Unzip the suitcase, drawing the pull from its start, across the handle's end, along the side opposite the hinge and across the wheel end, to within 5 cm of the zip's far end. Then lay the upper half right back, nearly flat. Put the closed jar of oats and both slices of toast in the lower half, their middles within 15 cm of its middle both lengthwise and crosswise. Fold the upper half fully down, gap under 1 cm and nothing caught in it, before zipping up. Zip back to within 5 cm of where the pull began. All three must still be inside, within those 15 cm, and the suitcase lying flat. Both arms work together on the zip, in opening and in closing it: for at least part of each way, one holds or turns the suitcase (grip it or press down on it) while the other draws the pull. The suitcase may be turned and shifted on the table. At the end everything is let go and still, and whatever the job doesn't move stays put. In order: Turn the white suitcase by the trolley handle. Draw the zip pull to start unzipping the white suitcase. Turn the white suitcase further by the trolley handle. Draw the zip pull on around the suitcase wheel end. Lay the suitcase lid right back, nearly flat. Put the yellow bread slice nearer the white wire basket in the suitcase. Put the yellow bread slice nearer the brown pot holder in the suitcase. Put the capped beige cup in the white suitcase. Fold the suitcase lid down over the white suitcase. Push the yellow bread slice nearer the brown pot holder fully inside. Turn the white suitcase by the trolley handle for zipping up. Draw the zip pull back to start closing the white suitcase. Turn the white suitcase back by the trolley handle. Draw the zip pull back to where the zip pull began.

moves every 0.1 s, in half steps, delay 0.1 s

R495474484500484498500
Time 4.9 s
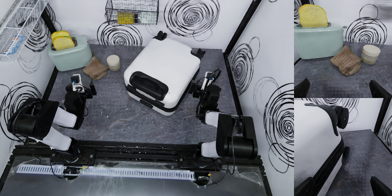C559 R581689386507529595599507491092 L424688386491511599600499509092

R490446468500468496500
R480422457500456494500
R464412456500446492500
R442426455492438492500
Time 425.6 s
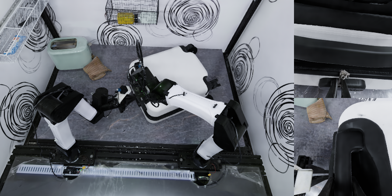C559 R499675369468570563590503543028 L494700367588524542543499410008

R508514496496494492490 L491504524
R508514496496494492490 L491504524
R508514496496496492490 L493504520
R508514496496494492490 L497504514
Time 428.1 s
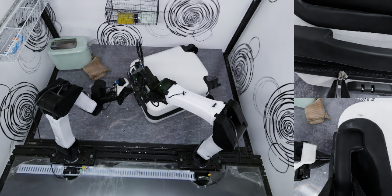C559 R499675370469570564591502541028 L490699380586523546547501412007

R503512488496492492490 L490508510496506500500
R503512488496492492490 L492510508496506500500
R503512488494492492490 L492510508496508500500
R503512488494492492490 L494510504496508500500
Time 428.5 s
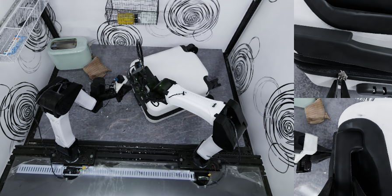C559 R499675370469570564591502541028 L488699384586523546547501412006

R503512488496492492490 L496512502494508500500
R503512486496492492490 L496512502494508500500
R503512488496492492490 L498512500494508500500
R503512486496492492490 L500512496494508500500
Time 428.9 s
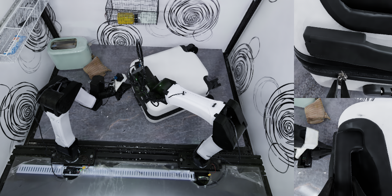C559 R499675370469571564591502541028 L487699386586523546547501412006

R503512486496492492490 L502512490494508500500
R503512486496492492490 L501512488494508500500
R503512486496492492490 L503512488494508500500
R503512486496492492490 L503512488494508500500
R503512486496492492490 L503512486494508500500
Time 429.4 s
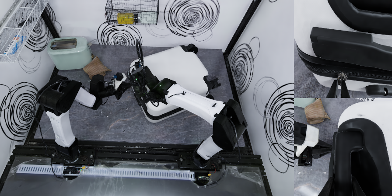C559 R499675370469571564591502541028 L487699387586523546547501412006

R503512486496492492490 L503512486494506500500
R503512488496492492490 L501512488494506500500
R503512486496492492490 L501512488494504500500
R503512486496492492490 L501512488496504500500
